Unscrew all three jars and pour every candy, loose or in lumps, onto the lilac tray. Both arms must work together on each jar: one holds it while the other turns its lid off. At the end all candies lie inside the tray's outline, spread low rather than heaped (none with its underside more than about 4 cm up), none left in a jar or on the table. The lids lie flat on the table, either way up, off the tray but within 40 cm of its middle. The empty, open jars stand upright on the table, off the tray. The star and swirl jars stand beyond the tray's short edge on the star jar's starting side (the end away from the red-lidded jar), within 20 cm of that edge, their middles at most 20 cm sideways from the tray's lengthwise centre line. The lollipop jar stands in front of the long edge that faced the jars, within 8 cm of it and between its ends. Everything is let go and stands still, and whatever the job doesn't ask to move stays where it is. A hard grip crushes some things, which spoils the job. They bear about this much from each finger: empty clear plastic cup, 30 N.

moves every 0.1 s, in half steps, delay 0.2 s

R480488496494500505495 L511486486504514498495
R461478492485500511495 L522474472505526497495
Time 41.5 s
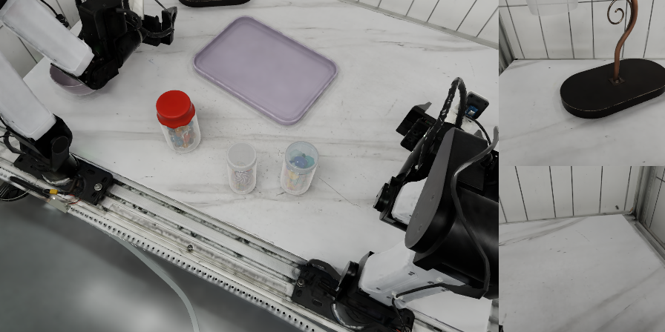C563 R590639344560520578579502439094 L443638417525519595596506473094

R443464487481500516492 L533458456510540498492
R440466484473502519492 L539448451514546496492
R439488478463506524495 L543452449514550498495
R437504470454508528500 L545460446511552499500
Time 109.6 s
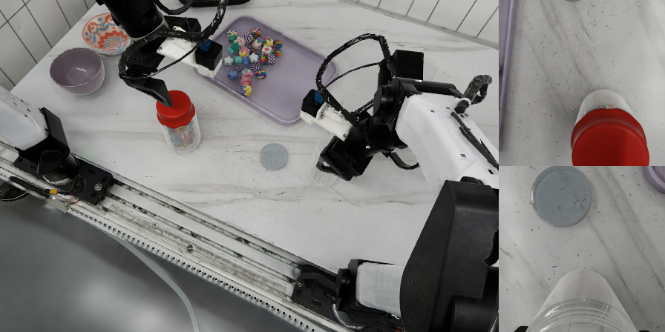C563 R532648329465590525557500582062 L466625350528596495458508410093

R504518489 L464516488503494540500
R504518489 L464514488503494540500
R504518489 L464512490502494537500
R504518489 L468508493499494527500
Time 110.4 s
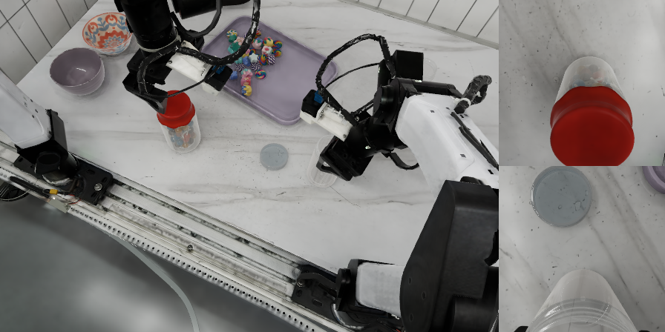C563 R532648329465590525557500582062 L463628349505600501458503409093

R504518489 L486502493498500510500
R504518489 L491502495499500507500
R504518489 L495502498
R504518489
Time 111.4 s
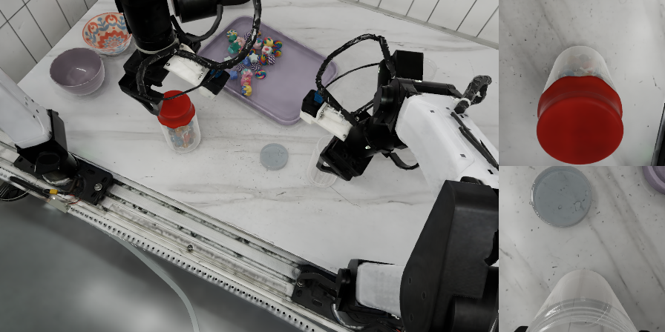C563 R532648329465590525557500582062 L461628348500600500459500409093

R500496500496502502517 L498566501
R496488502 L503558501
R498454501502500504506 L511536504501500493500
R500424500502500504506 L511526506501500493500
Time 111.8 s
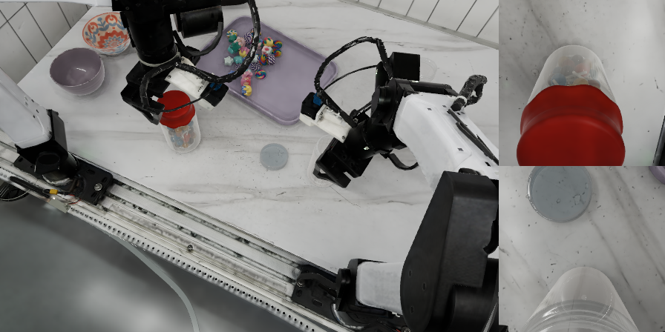C563 R532650329467591523557500582088 L459635347497600499459497409093

R499406498 L508520503501500493500
R495398494507500510500 L505514502
R491398486509498515500 L501510502
R487418482508496516500 L501506502
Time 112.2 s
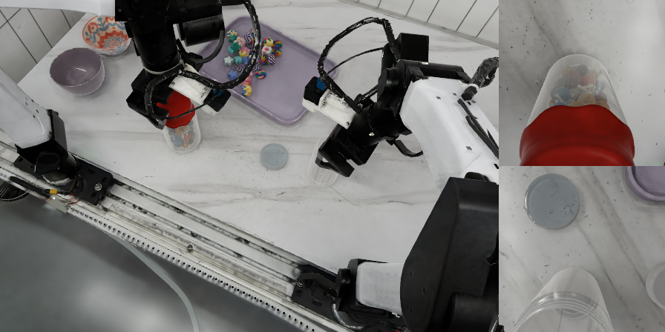C563 R533642332467591526557498582093 L460639347499600499459499409093

R480430490517494527500 L498506501499500498491
R471440498526492537500 L497506499499500498491
R466442507535490543500 L497504499499500498482
R458444515541488545500 L500500500499500498482
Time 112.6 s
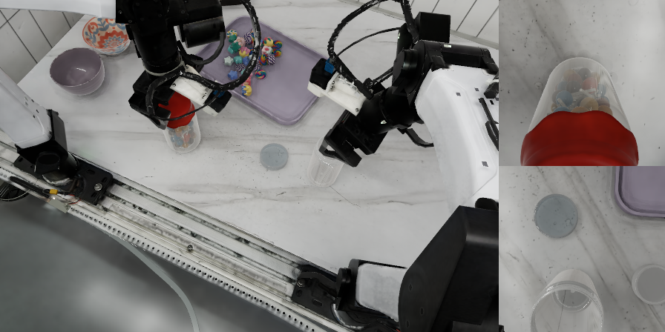C563 R533632332463588530557496582093 L461640347499600500459499409087

R456444520543486546500 L500496500499500498482
R456440525548486546500 L499496498499500498482
R458440528551486547500 L499496498499500498482
R456440529553488548500 L499496498500500500491
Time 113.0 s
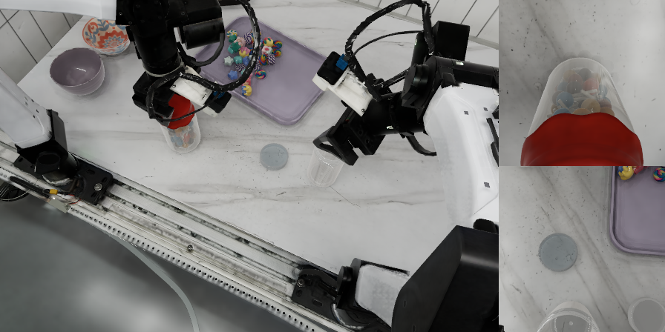C563 R529628334447574541556494582093 L461640348500600500459499409070

R458442533555488547500 L500498500500500500491
R460440536555488547500 L500498500500500500491
R466438536551490543500 L508470503498502490490
R470436531548490537500 L517440508495502480490
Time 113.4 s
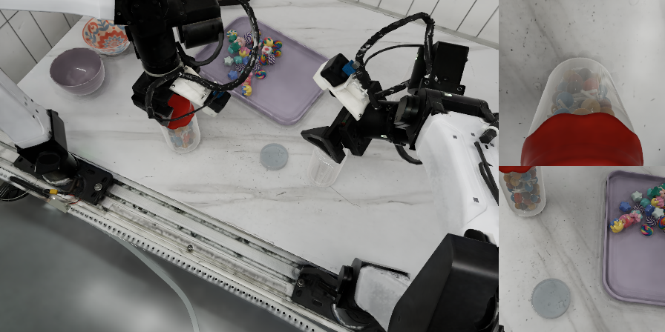C563 R524627338433554552555489583093 L460640347500600499459499409070

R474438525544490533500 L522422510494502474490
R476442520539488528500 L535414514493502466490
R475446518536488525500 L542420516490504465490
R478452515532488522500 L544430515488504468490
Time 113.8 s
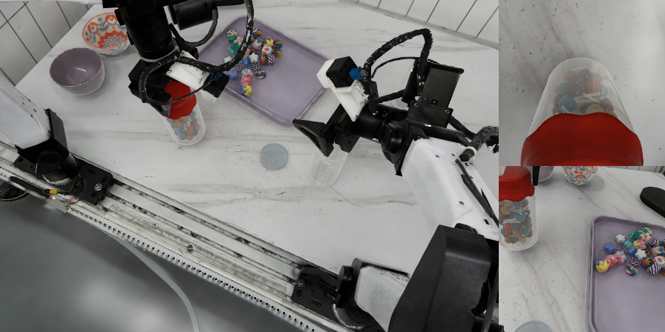C563 R521624342426533559557483580093 L462633349510600498460502408070

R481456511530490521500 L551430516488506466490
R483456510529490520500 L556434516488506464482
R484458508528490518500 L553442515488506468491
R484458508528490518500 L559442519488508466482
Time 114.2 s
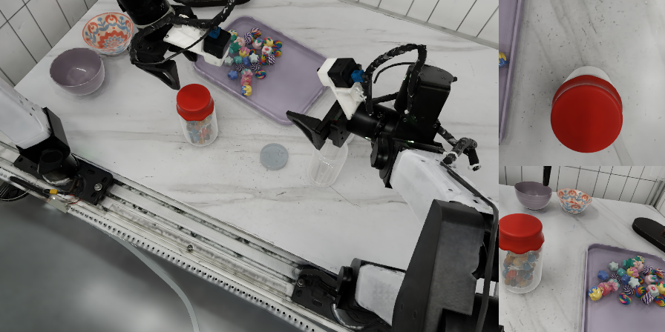C563 R518623345423519561558481579093 L469620353528596494462505408055

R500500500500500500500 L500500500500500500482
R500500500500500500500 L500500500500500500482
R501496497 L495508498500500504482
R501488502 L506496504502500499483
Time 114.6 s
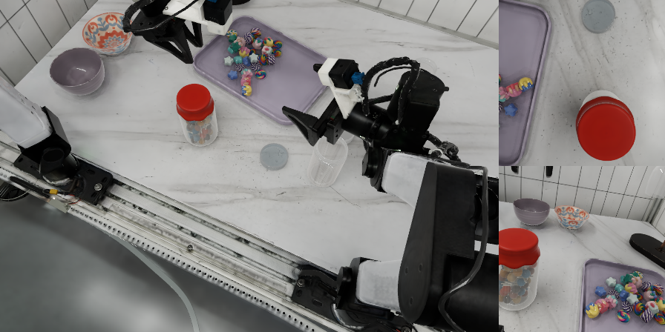C563 R517623347421512561558482579093 L472614355538592491463506407029

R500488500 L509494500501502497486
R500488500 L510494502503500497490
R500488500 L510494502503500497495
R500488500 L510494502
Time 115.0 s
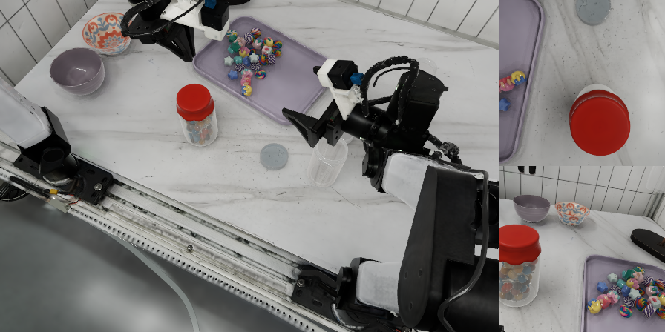C563 R517624347422513561559482579093 L471614355537593491463505407003

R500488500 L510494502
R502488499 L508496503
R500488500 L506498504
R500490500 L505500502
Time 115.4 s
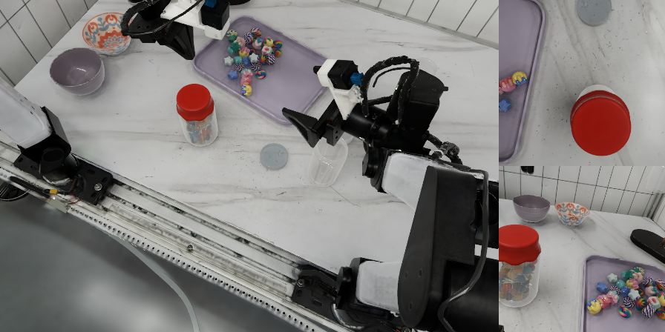C563 R517624347422512561559482579093 L472614355537592491463506407000

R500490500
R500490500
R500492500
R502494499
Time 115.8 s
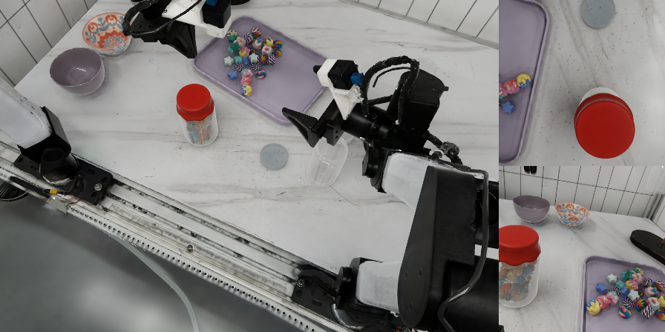C563 R517623347422512561558481579093 L472614355538592492463507407000

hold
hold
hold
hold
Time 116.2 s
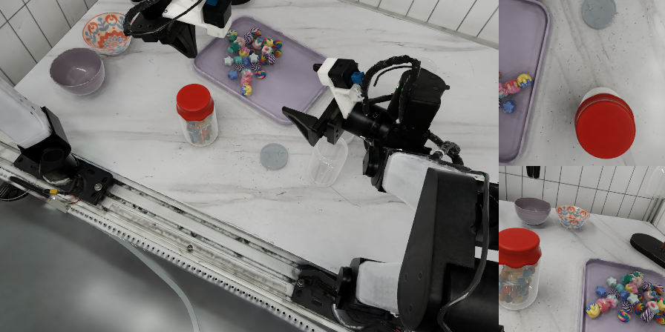C563 R516622347421511560558480579093 L472614356538592492464507407000

R496492502506498504500 L497520497500502515540
R493482503513496509500 L496540495505504529540
R489480505517496512500 L493554494505504540540
R491490504513496514500 L488558497505502544540
R488494499510496513500 L483550501505498540540
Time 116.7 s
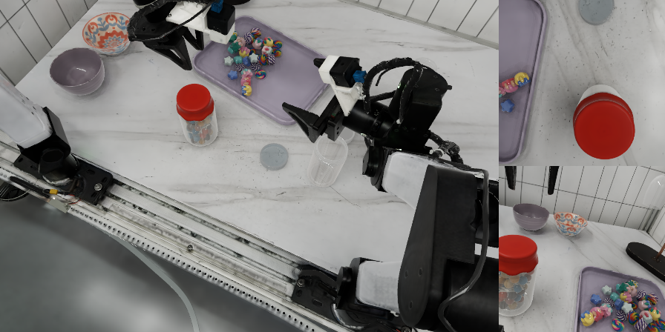C563 R516619348420507560557476578093 L473616355533594493461507408043

R489496496507498510500 L483532501505498529527
R489498496504498509500 L482526499506498526511
R491502495502498508500 L483522497505498524500
R492510497500498509500 L484524494503498525500
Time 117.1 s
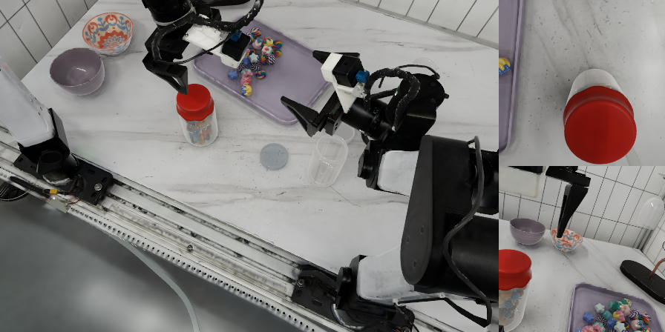C563 R515617349419498559557472577093 L473622354518598496459503409091

R493512499497500508500 L483526492501498526500
R492512497497500508500 L481526493500498524500
R490510498497500508500 L481524493502498523500
R493514499495500509500 L482520495500498520500
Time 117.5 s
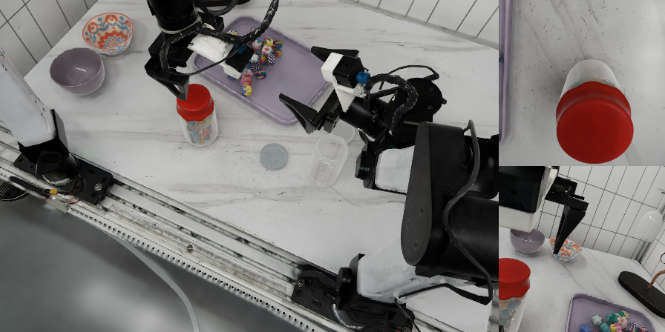C563 R514615349418494557556469577093 L472625353509600498458502409093

R496518500493502508500 L485514496500498515500
R500520500490504507500 L486512498500498513500
R500520500489504505500 L487510500499500512500
R500522500489504505500 L488508499498500510500
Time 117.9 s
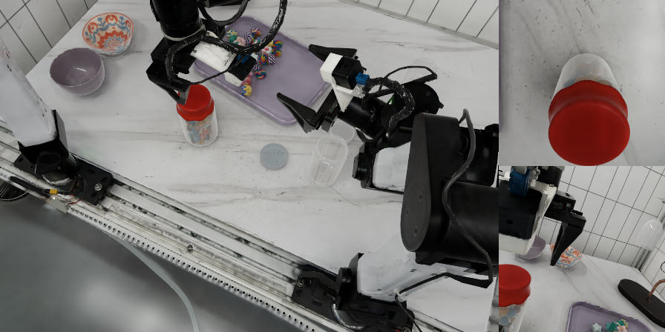C563 R514614348417491556555468577093 L472627352504600499459501409093

R501522502487504506500 L488510499498500510500
R502520504489504505500 L491508500497500508500
R502512504493504503500 L493504499498500505500
R502506504 L496502500
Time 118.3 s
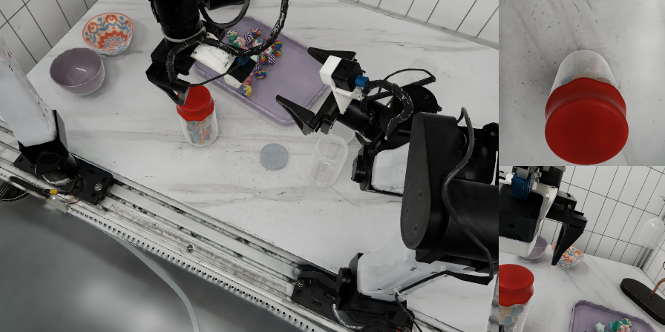C563 R513615348418491556556470578093 L471627352501600499459500409093

hold
hold
hold
hold
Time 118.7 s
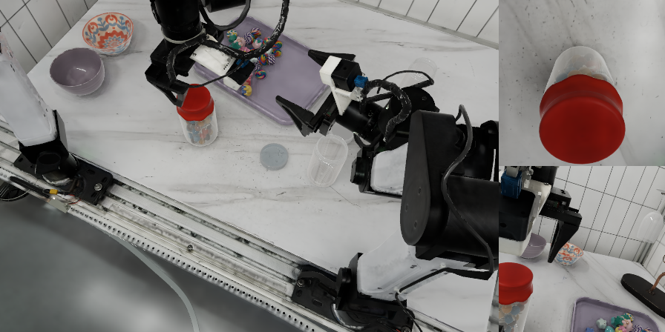C563 R514616348419491557557473577093 L470628352499600498459498409093

hold
L498526501
L497554499
L497566499
L502558499
L511536504503500492500
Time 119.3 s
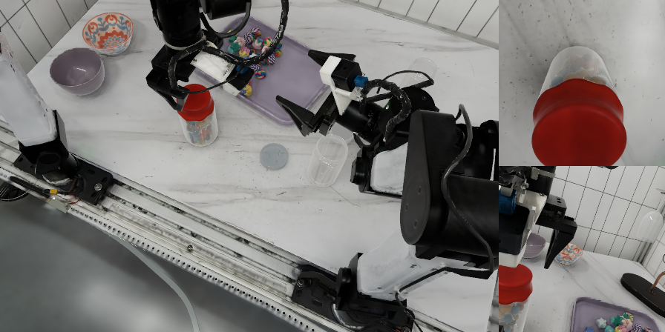C563 R514616349419491558558473577093 L469633351497600498459497409093

L511528504503500492500
L508516503504500494491
L505510502502500495491
L503506501501500497482
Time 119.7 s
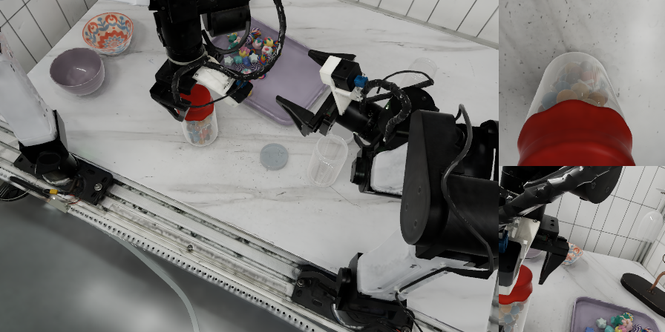C563 R514616349419491558558473577093 L469639351498600498459497409091

L498506501501500497482
L497504499501500497482
L497504499500500500482
L497504499500500500482
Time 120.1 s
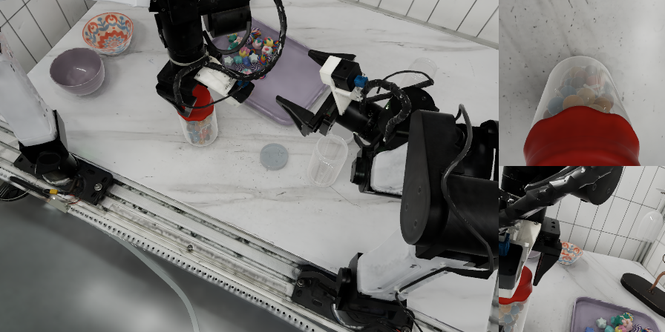C563 R514616349419491558558473577093 L470639352499600499459498409069

L497504499500500500491
L497504499500500500491
L505466502496500486491
L513426505492500473490
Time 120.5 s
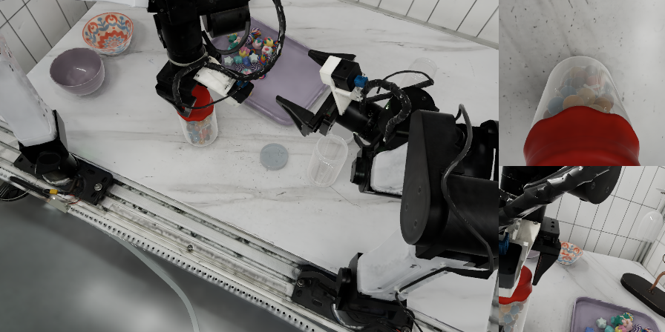C563 R514616349419491558558473577093 L470639352500600499459499409069

L526396512488500459490
L542370518488502446490
L550368518487504440490
L553378515484506441490
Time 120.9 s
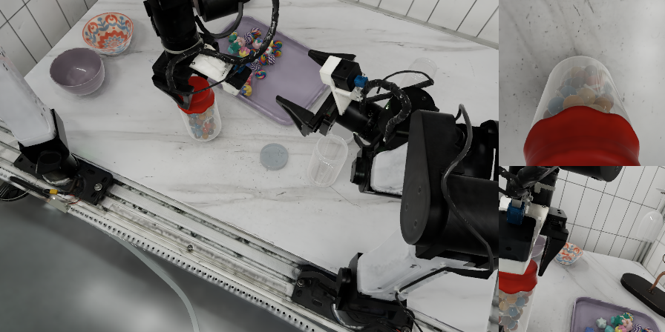C563 R514616349419491558558473577093 L471632354510599496461500408069

L555384514482508442490
L560380514483508440490
L564376514484508437490
L568374515485508434490
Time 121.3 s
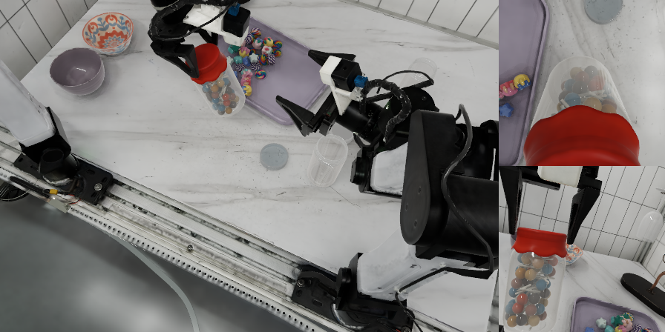C563 R514616349419491558558473577093 L477617358534594490463504407069

L556400507491508447490
L542430500495510460490
L531454495497510475490
L522460496499508478490
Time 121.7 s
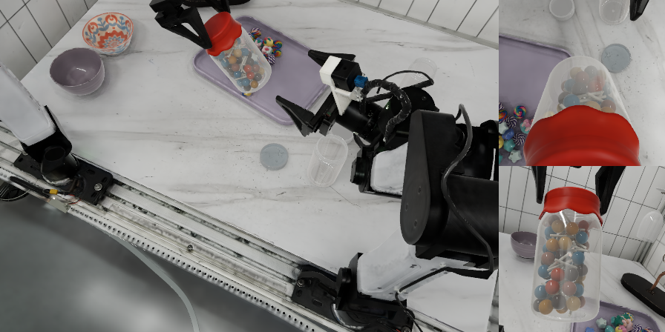C563 R514616348419491558557473577093 L483605361554583485464506407069

L520462500501506482490
L521462501501504482490
L517466503503504483490
L514476502503502488490
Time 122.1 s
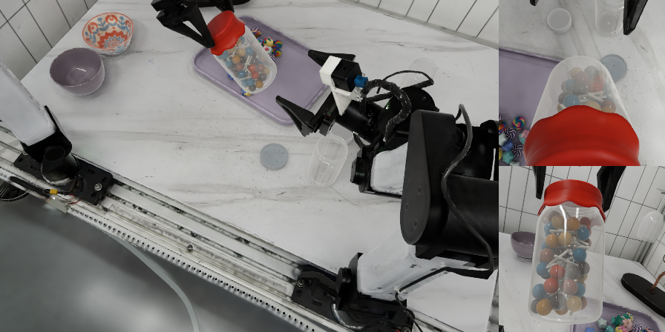C563 R514616348419492557557473577093 L485604361557580482463506407069

L507488501502502495490
L503494501
hold
hold
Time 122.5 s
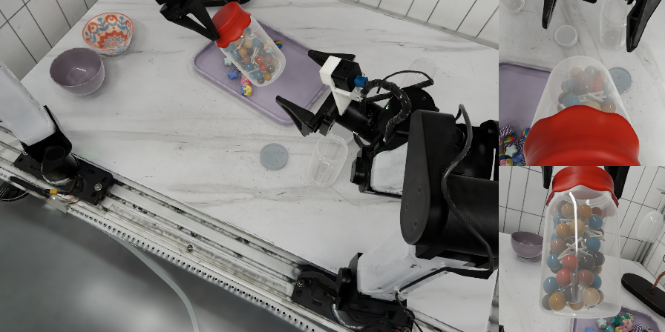C563 R514616348419492557557473577093 L487600361561577482462509408069

L497504499
L497504499
hold
L497504499
L497504499
L497504499
L497504499
hold
R475500518 L497504499
R452502535 L497504499
R441502549 L497504499
R446504560498508501500 L497504499
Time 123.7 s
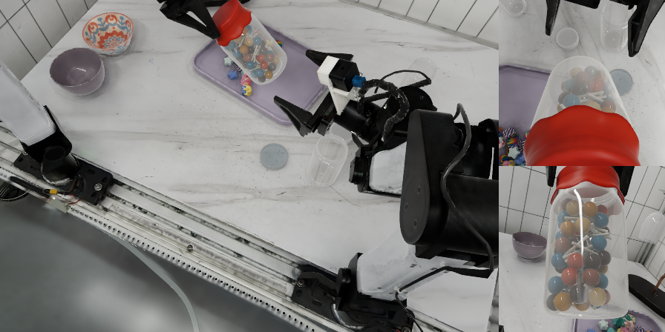C563 R511616349417491556556472578093 L487600361562577482462509408069

R450506567498510501500 L498504501
R469506552496512500500 L498504501
R479506545496512500500 L498504501
R483504539497512499500
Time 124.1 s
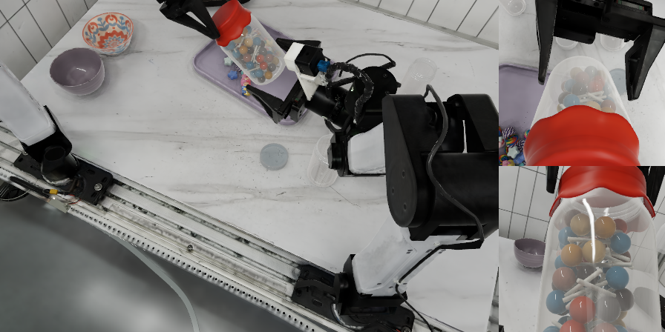C563 R500617356416491553553472580093 L487600361561577482462509408069

R486502531498508501491
R495504522498508501491
R505504515498508501482
R508502512498506501482
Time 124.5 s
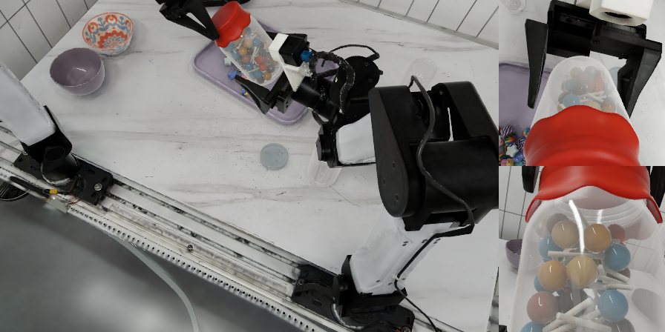C563 R496617360417492555555472579087 L487600361561577482462509408069

R505502511498506501482
R504500509500504500482
R504500509500504500491
R504500509498504501491
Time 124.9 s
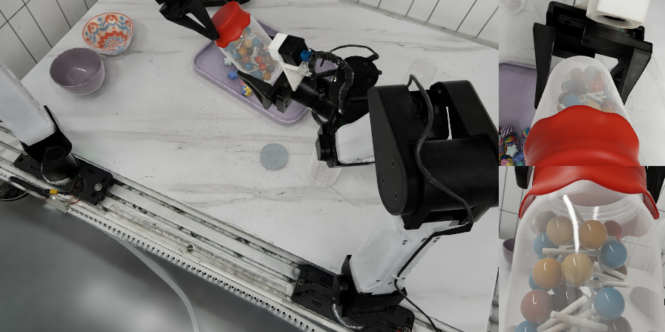C563 R496618360417492555555472579072 L487600361561577482462509408069

R505500506498504501491 L500498500472466506490
R505500506 L502498499444430513490
R505500506 L501498497419402520490
R504500505 L499498498405384524490
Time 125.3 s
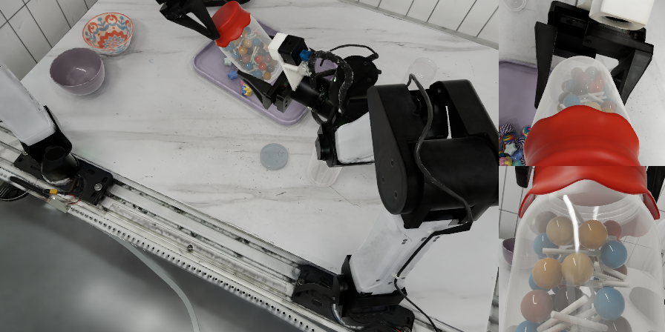C563 R496618361417492555555472578072 L487600361561577482467504406069

R504498505 L501498497399378525490
R502498504 L501498497396374524490
L499498494395374525490
L499498494395374525490
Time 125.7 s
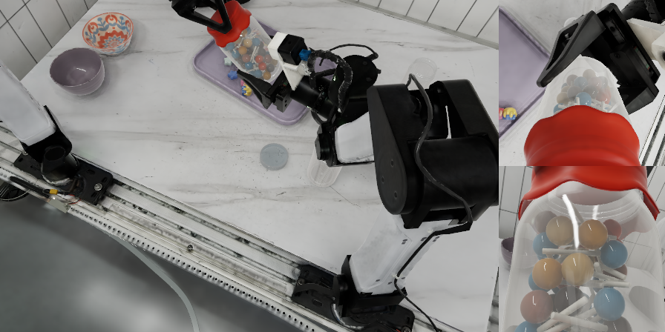C563 R496618361418492556556472578072 L487600362561577484520465408069

L498496492395374525490
L498496492395374525490
L492486493423408518490
L484476494450444510490
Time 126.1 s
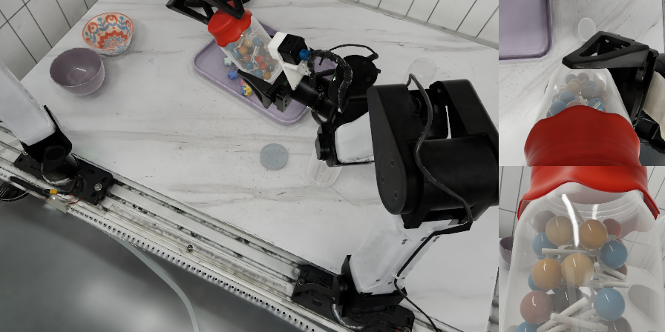C563 R496618361418492557556473578072 L487601363561578485572438470069

L478468495472470506490
R499496498 L475466494484486503490
R498496496 L475468489488494503490
R497496495 L477474489490498502490
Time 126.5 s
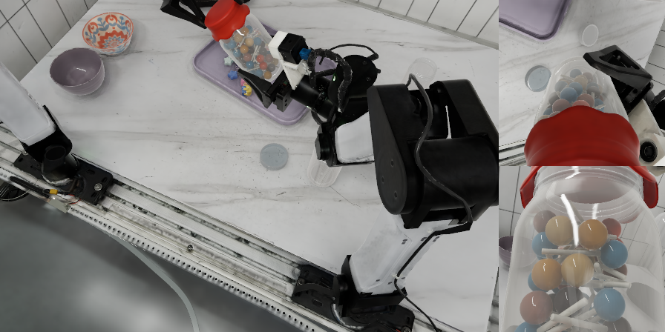C563 R496618362419493558558474577072 L486598364561578487578438498069

R497498495 L481478487492500502490
R497496495 L482482489492500502490
R497496493 L480484496
R495496494 L479484499
